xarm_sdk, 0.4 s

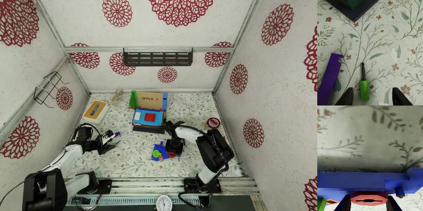R 178 -148 30, -22 11 -97, -28 -96 -5, 42. L 230 236 70, 40 -56 -73, -83 -55 -4, 48. Camera -130 -64 879, 64 0 -77, -1 -100 0
right.set_servo_cartesian([178.0, -148.2, 29.7, -177.1, 13.9, -15.3])
right.set_gripper_position(380)
left.set_servo_cartesian([229.8, 236.1, 70.0, -177.0, -43.3, -58.8])
left.set_gripper_position(438)

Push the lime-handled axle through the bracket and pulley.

right.set_servo_cartesian([176.1, -155.8, 17.7, -179.7, 13.8, -15.1])
right.set_gripper_position(0)
left.set_servo_cartesian([223.5, 256.9, 57.7, -179.7, -41.0, -53.1])
left.set_gripper_position(436)
